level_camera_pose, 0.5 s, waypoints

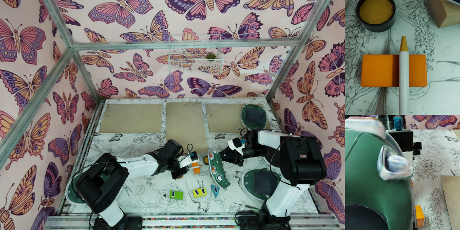R 199 749 368, -98 20 -9, -9 1 100, 20. L 54 838 348, 62 77 14, 24 -2 -97, 7. Camera 883, -1 77 63, 100 2 0
R550687342402520491491501600020 L514709337562577514524498403007

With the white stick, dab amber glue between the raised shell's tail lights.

R550687342402520491491501600000 L514711339563576514524499403000
